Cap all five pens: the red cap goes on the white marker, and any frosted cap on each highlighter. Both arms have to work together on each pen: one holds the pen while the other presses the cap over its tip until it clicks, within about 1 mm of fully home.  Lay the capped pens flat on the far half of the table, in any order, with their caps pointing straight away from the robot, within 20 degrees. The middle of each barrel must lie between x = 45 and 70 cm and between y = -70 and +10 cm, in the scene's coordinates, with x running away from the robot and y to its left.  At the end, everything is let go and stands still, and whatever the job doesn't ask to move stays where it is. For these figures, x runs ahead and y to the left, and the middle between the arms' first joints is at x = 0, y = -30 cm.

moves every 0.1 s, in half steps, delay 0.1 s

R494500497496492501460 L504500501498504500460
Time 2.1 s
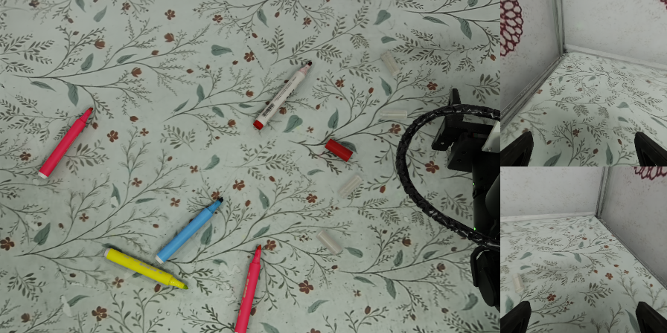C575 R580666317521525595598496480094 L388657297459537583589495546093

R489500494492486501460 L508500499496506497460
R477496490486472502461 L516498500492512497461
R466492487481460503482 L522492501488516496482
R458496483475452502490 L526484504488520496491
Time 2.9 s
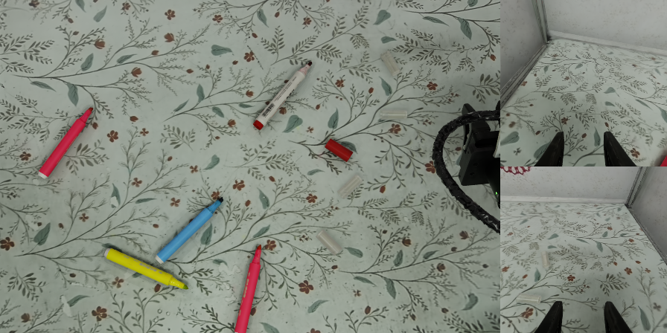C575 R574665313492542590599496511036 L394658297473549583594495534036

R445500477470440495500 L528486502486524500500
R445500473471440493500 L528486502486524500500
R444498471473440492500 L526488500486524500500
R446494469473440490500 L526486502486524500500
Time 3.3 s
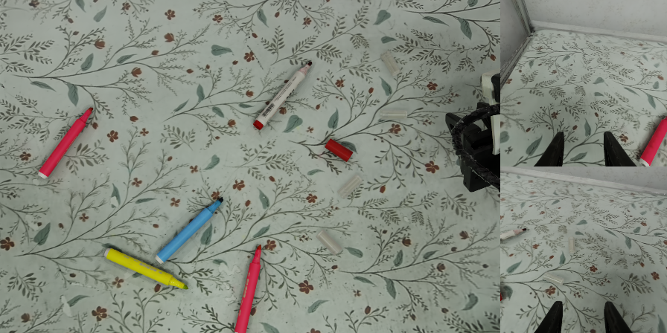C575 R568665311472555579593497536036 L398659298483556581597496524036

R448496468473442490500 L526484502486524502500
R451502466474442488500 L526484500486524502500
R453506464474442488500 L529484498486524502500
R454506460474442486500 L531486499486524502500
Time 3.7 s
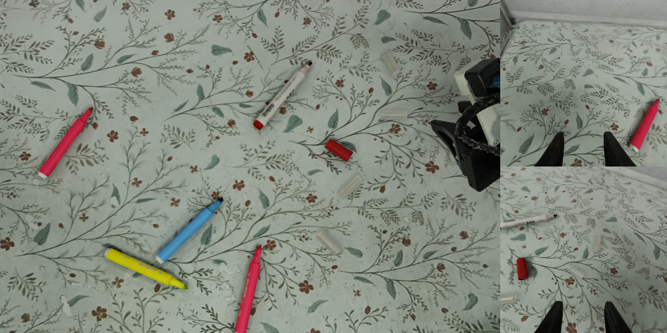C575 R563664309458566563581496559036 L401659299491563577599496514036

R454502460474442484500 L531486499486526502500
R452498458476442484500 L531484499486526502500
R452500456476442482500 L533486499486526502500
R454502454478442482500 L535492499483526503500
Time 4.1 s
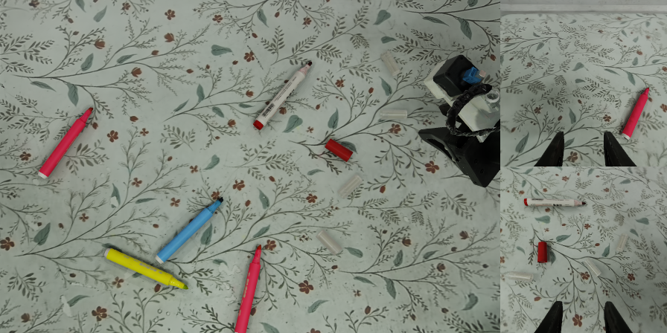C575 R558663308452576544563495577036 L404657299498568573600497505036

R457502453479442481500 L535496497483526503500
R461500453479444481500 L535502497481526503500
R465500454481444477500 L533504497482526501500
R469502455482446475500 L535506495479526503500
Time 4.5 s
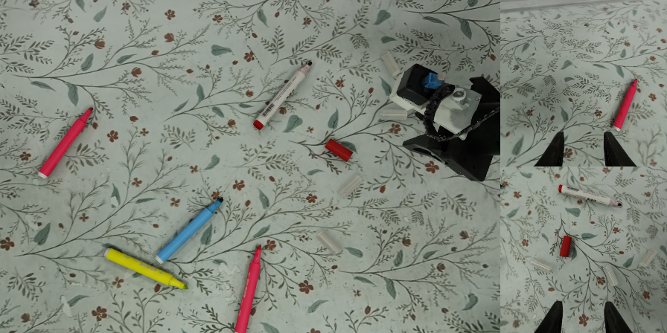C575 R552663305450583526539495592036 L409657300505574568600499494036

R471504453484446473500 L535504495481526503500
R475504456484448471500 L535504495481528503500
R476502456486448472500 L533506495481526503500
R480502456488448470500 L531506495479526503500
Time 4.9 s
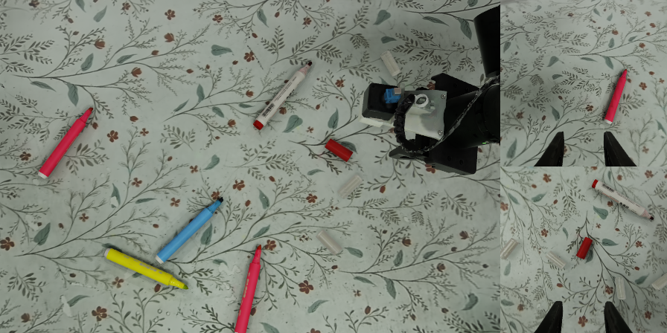C575 R546662303457590511514494599036 L413657300510579560599500483036

R482502457488448470500 L533506493479526503500
R484504457491448468500 L533506493481526503500
R486504457491450468500 L534508491481526505500
R488504458493450469500 L534510491479526505500
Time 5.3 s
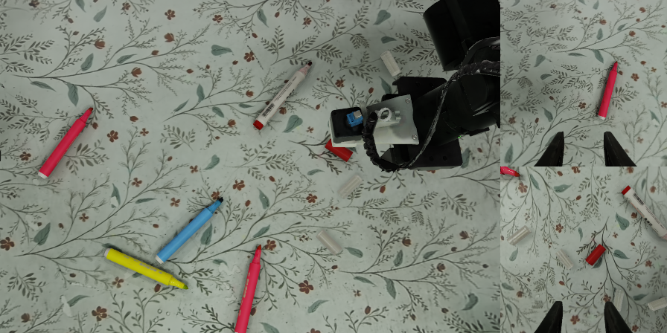C575 R541662302468595502487493599036 L417658301514584553596501473036

R490504460495450467500 L533508493479526505500
R492504462497448467500 L529508494481526507500
R491506464499448467500 L528510492481524507500
R495508467501450468500 L528514492480524509500
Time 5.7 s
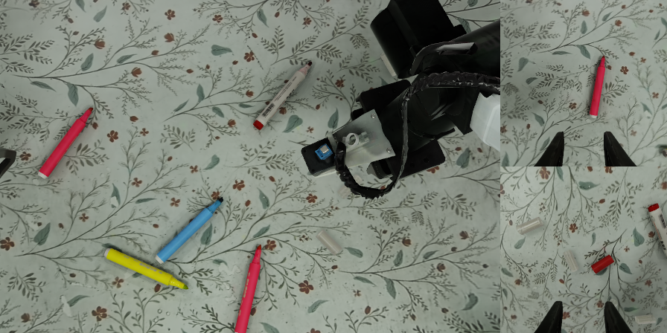C575 R536663299481598499462493592036 L422659302517588545592501462036

R497510469503450468500 L526518492478524509500
R502512474503454470500 L521520493480522509500
R508512477502458472500 L515522494482520509500
R513520482499472480500 L512528498487514508500
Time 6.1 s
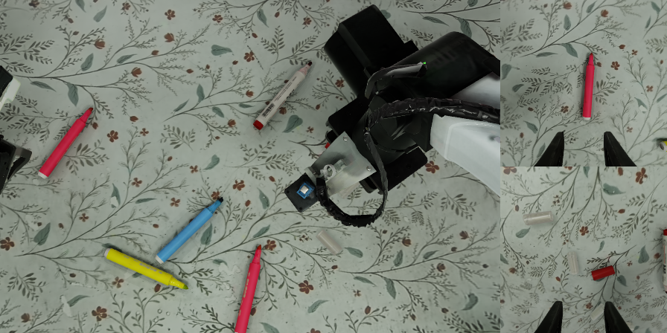C575 R533664298492600502442494581036 L426661303518591536588501452036

R515524484496482485500 L512530502489508504500
R515530484494490489500 L512528504493504503500
R515532480491494491500 L509522507
R514530478489494490500 L506518511
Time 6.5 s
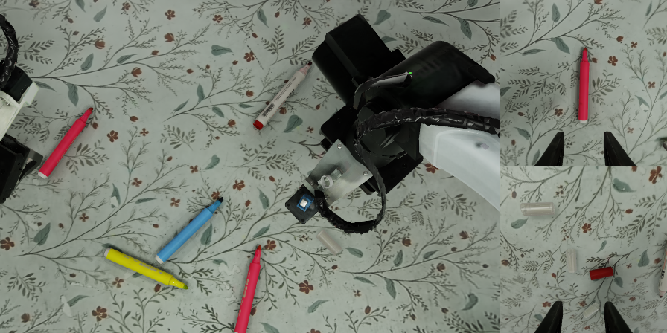C575 R533666299495600505437493577036 L427665304518593532586501449036

R512524478489496490500 L505514507
R512524478489496492500 L505516507
R512524476489496492500 L505518505
R512526476489496492500 L507522507
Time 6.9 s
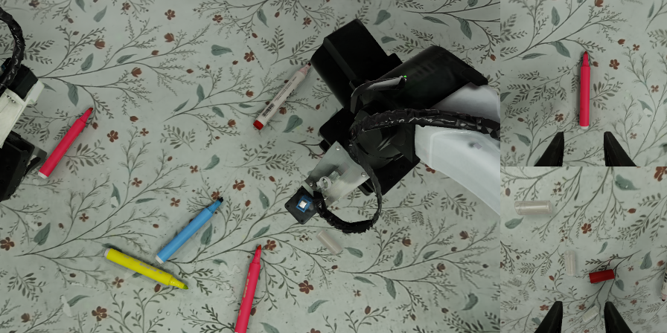C575 R533668299495600505437493577036 L428666305518593533586502449036

R512522476489496492500 L505520505
R512520476489496492500 L504516501
R512516476487496492500 L502510498
R512514476487496492500 L502508498
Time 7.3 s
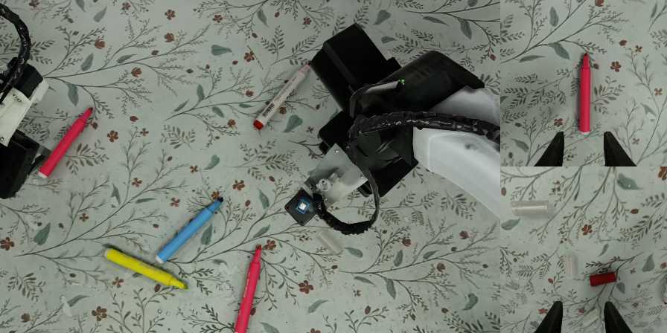C575 R533670299495600505437493577036 L428668306518593533586502449036

R512512476487496492500 L503510496
R512510476489496492500 L503510496
R512508476489498492500 L503508496
R510506477491498493500 L501508496
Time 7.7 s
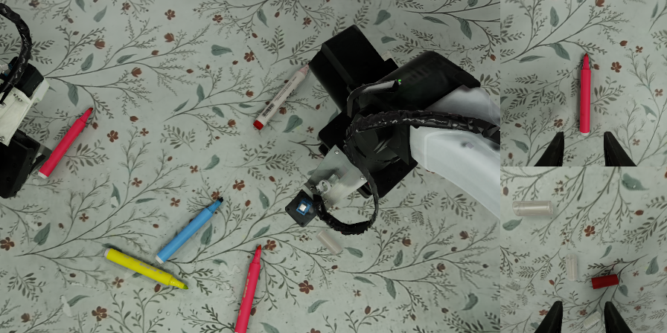C575 R534670298496600503436495576036 L429669306518593533586502449036

R509506483493498495500 L501504496
R506504489 L501502496
R505502495
hold
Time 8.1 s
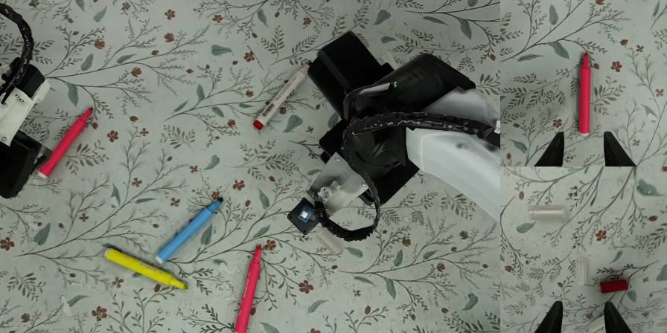C575 R535671296499600500435499576036 L429669306517593533586502449036

hold
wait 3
R503512505 L507512509
R505526507 L513524520
R507542509 L521540536498502500500
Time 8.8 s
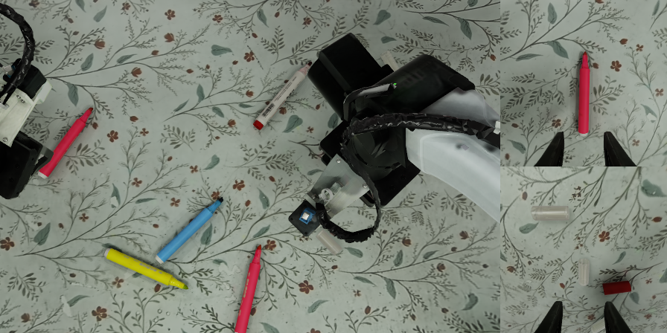C575 R535673295499600498435501576036 L430671306518594531586501449036

R504548515504502503500 L523540546
R501542518506504503500 L516524551506500501500
R499534522508504503500 L510512550512500502500
R496528524507502505500 L505504547514498502500
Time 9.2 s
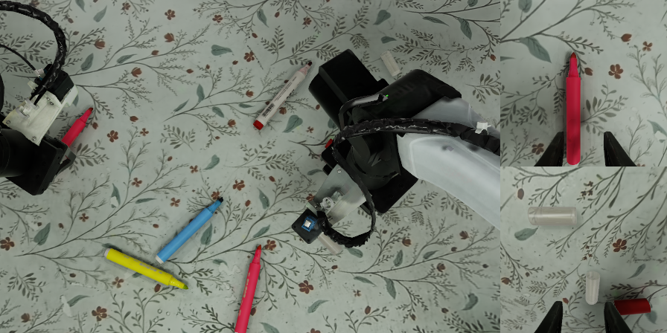C575 R537680294501600497435503576036 L434680309518595526585498447036

R497524522507502505500 L503506543512498500500
R499522518506502503500 L504506539510498500500
R498518516506502503500 L504504537510500500500
R498516516506502503500 L505500535510500502500
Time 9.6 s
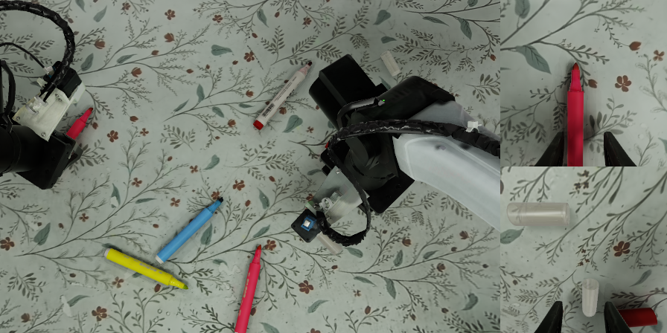C575 R537683295500600498435502576036 L434684311518595527585499448036

R498512516 L503492533510500502500
R498512514 L501494533510500502500
R498512514 L499496530508500499500
R500514512 L500500528508500499500
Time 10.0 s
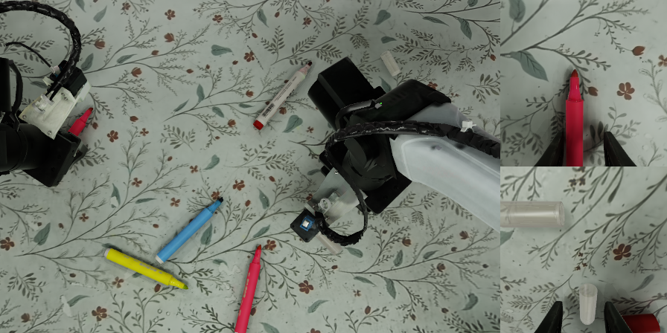C575 R537685295500600499435501576036 L435685313518594528585499447036

R500510512 L500496526508500499500
R500506512 L499494522508500499500
R498502512 L499494520
R498502512 L499494518
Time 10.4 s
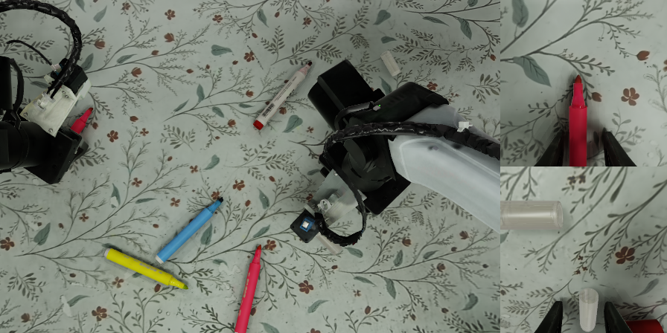C575 R537686295500600499435500576036 L435685314518594529585500447036

R500502510 L500494516
R499502506 L500494516
L500494514
L500494512
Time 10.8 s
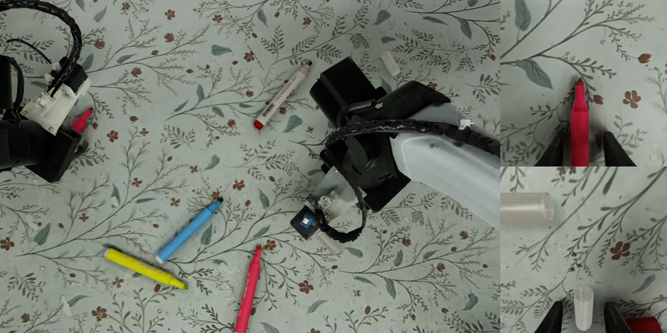C575 R537687297499600500435499576036 L435685315518594530585501447036

L499494508
L499494506
L499496504
hold
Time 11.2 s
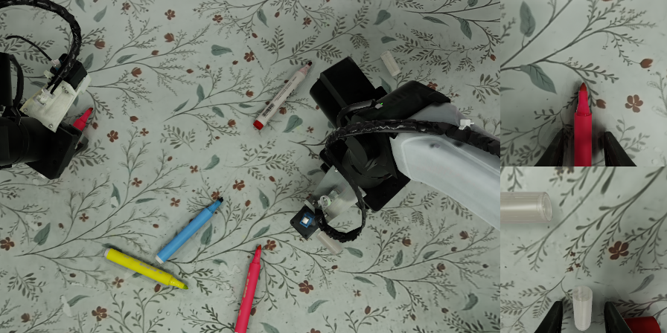C575 R537687297499600500435499576036 L435685316518593531585501447036

hold
hold
R500500500498500500464 L502498498500500500464
R500500500498500500464 L502498498500500500464
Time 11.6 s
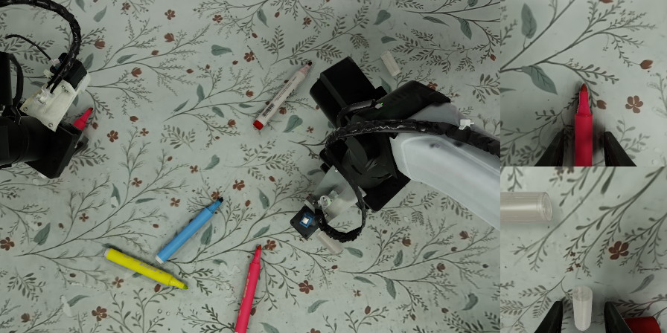C575 R537687297499600500435499576016 L435685316518593531585501447016

R500498500500500500485 L500498500500500500484
R500498500500500500486 L500498500500500500487
R500498500500500500486 L500498500500500500487
R500498500500500500486 L500498500500500500487
R497476504503498505490 L502484498498500498490
R493454505507496509490 L505468497496500497490
R477428519519492519490 L518444487493498491490
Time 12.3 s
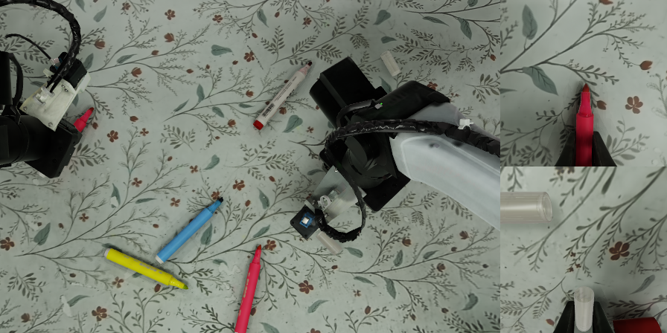C575 R537687296499600500435500576015 L435684317518593532585501447014

R460402534530488529490 L531426472488498486490
R444398548539486538490 L550422453485498479490
R433410556540484543490 L565414445486498476490
R426426561541484547490 L577424437484498473490
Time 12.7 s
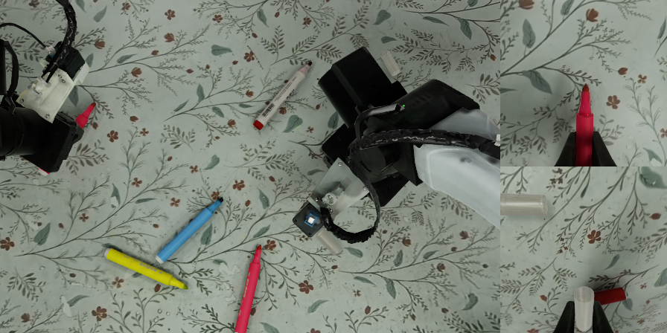C575 R532675300487598512432482571015 L440676314525593527586492449014

R421436565541482547490 L579436433482498471490
R439448551533486537490 L557456448485498479490
R439450551532486539490 L555464444483496479490
R435448553536486542490 L560470437481496477490
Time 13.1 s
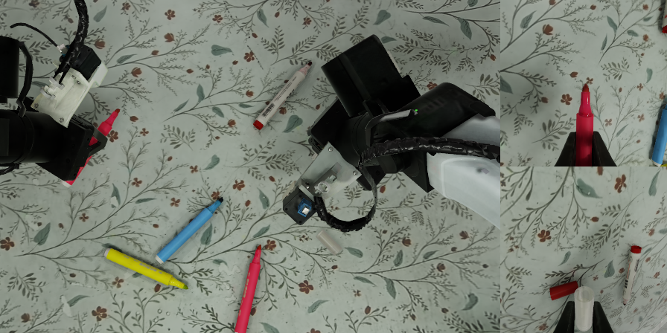C575 R524671307471593523432464564015 L450669308535591522584480450014

R445452544531488537490 L551474443485496481490
R438444549534486542490 L558472438485498479490
R429436554537486546490 L562472437483496477490
R440442545532488539490 L551478445487498482490
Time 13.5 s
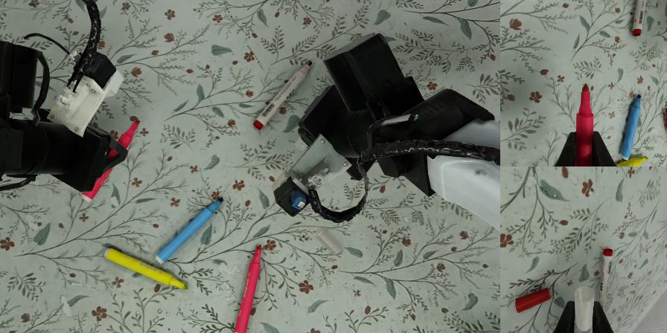C575 R518670312458586530435448556015 L458666302543589518583469453014

R436440545534486542490 L559476444485498477490
R430438548537486546490 L563474443486496476490
R441446539530488539490 L550478451487496480490
R436446535532486543490 L562472455487498478490
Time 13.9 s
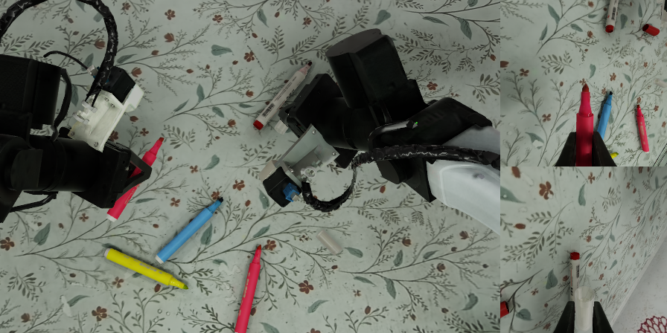C575 R511666316444575536441434547015 L467665295551585511580458457014

R433448530531486545490 L562470463490496476490
R439454525528488541490 L554474466491496478490
R438452511526488540490 L553476470491498478490
R437444502528490541490 L545474481493498479490
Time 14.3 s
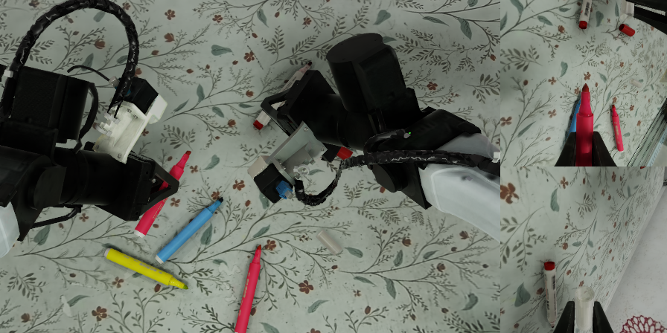C575 R505665319434564539449423538015 L476663292558581508577449461014

R440446493526490539490 L539478486493498481490
R447448488521492532490 L530482490494500485490
R455446491518494527490 L523486493496500489490
R463448492515496523490 L519490497497500491490
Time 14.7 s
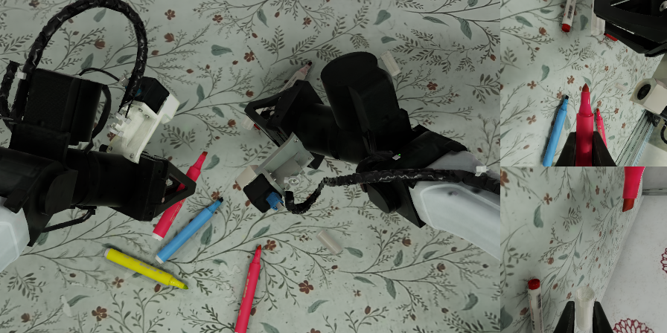C575 R500664316427555540454417532015 L480661291563577506574443464014

R467452491513498518490 L518490501497500491490
R474454496511498518490 L514492502499502492490
R476454496512500516490 L510494502499502494490
R478452497512502516490 L508498499
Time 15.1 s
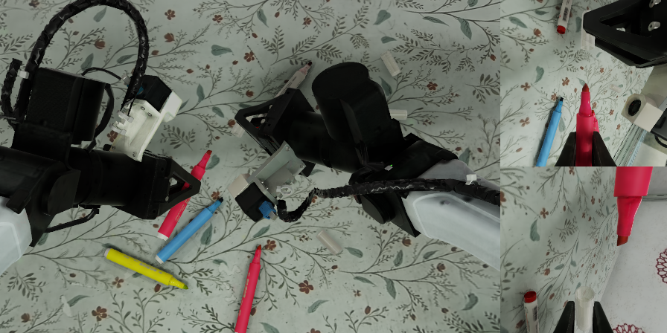C575 R497664314426554539455416532015 L481660291565576506573441464014

R477452492512500516490 L506498499
R478450497514500516490 L506498499
R483446503514502516490 L506498499
R485442508516502517490 L506498499
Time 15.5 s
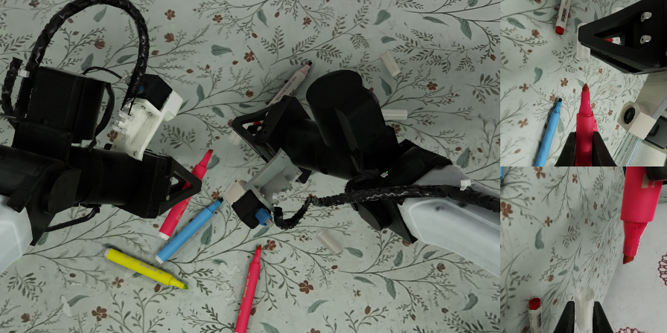C575 R496666312426555538455417532015 L481660291565575506572440465014

R485442508516502517490 L504500499
R485442508516500517490
R485442508516500517490
R487444508514500514490
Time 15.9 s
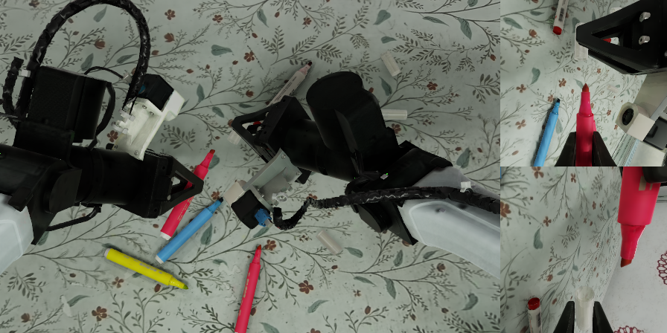C575 R496664312425553539457415531015 L482660291566575506571440464014

R489456506512500512490
R491476505507500507490
R495494503
hold
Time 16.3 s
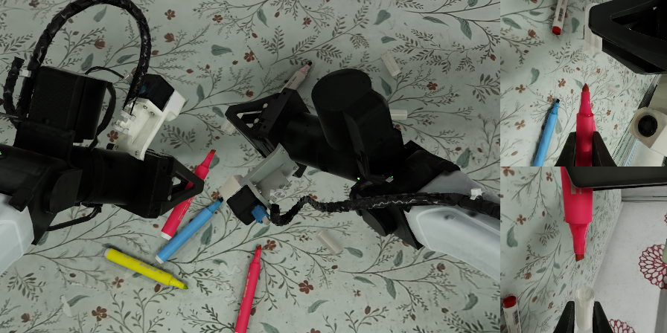C575 R494657313422547542462412527015 L482660291566575505571440464014

R500506500
R502506500
R502508500
R502508500
R502508500
R502506500
R502506500
R500506500
R502506500
R502506500
R502506500
R500506500
R500506500
R502506500
R502504500
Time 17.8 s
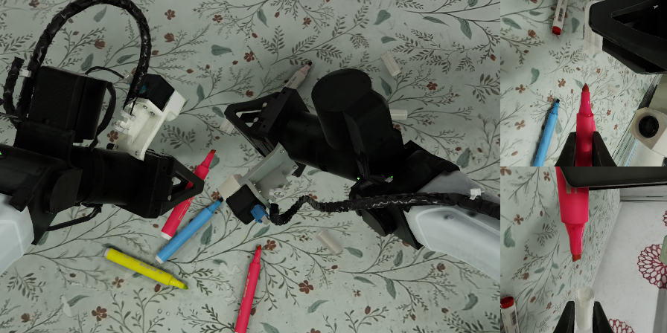C575 R494658313422547542462412527015 L482660291566575505571440464014

hold
hold
hold
hold
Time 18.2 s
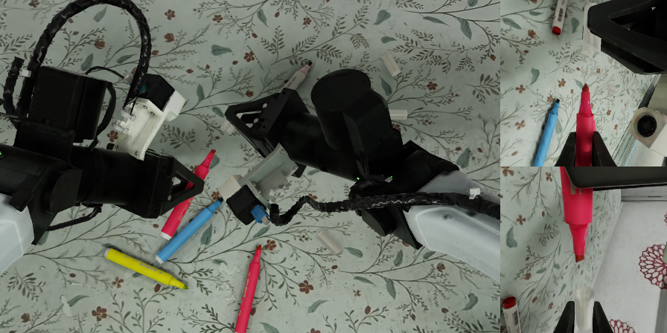C575 R494658313422547542461412527015 L482660291566575505571440464014

hold
R495504495
R491506491500496502490
R488508488
R484506483498494502490
R481500481499494504490
R481496481
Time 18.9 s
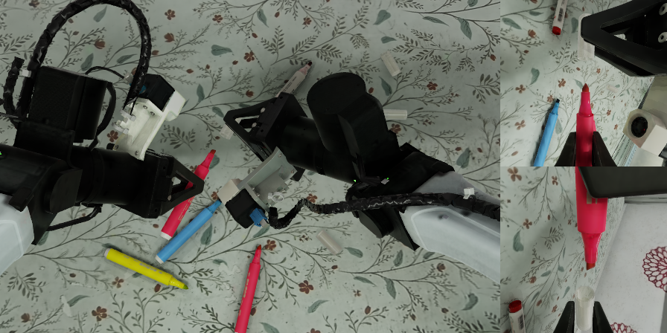C575 R494660311422549540460413528015 L482660291566575505571440464014

R486494484
R489494490
R493490495
R492488497
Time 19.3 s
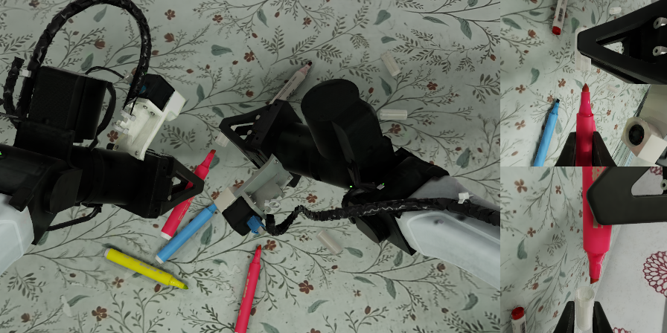C575 R493661309422549539459413528015 L482660291566575505571440464014

R494490497
R494490497
R494490497
R494490499
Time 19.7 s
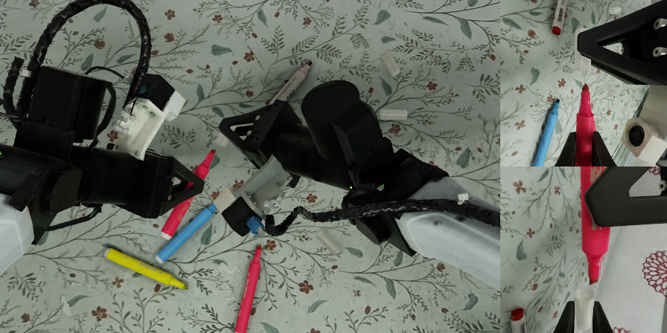C575 R492661309421548539460412528015 L482660291566575505571440464014

R496492499
R498494500
R500494500
hold
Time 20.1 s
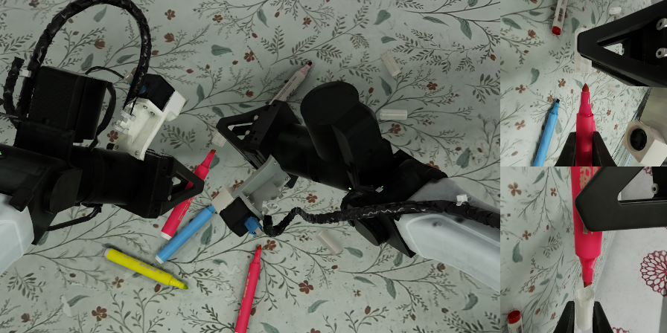C575 R492660309421547539461412527015 L482660291566575505571440464014

hold
R497496495
R493498493500498500490
R489494482498494502490
R488490476495490505490
R483490467493490507490
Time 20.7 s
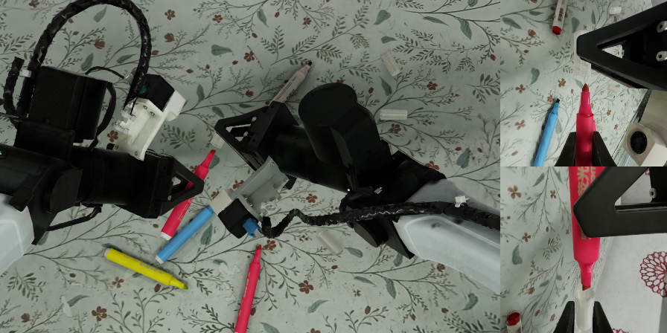C575 R491660309421547539461412527015 L482660291566575505571440464014

R480488458493490507490
R467490436491482507490 L504488515509500497490
R465492428489478506490 L508480526517500495490
R469492439489480506490 L510478530519500495490
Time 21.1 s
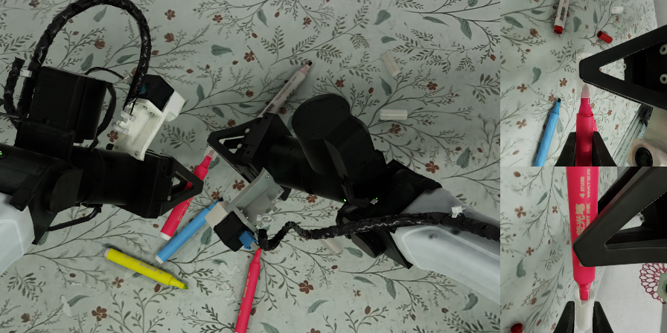C575 R488660304419547536461412528015 L482660291565576505572440465014

R466492430489476506490 L513468545528502492490
R462492419487472506490 L515458557536502491490
R459494413487468506490 L516452567540502490490
R466494422485468508490 L518450568542502490490
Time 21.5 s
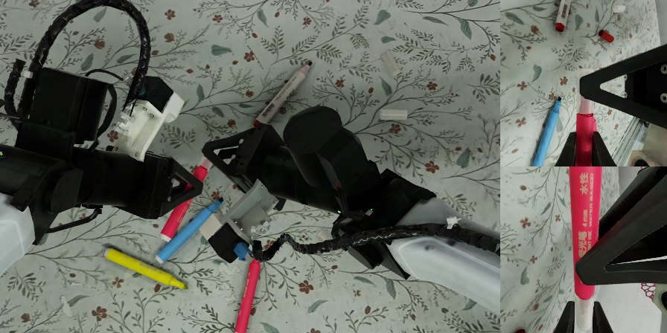C575 R487660301419547535460412527015 L482661291565576505572440466014

R463496415485466508490 L519444574546502489490
R461496409485464508490 L520440578549502487490
R462498407483462507490 L522438582550502488490
R459500401483460505490 L523434587553502486490
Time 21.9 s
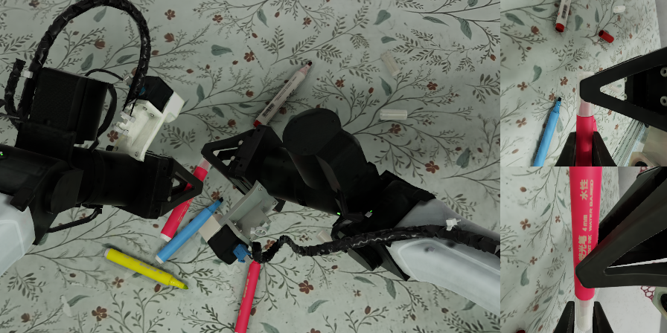C575 R487660301419547535461412527015 L482661291565576505572440466014

R457500396481458505490 L522430591555502486490
R454500390481456505490 L524426595559502485490
R455500388481456507490 L523426597559502485490
R454502390481456507490 L523426597559502485490
R454502390481456507490 L523426597557500485490
